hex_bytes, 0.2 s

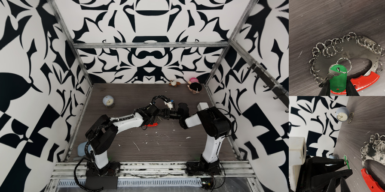R 97 763 453, -97 13 19, 18 94 28, 9. L 30 794 442, 8 82 57, 93 15 -34, 20. Camera 885, 0 78 62, 100 -1 0

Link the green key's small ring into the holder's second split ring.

81E8038367F38187F9E858017FF7F583F848823E6A
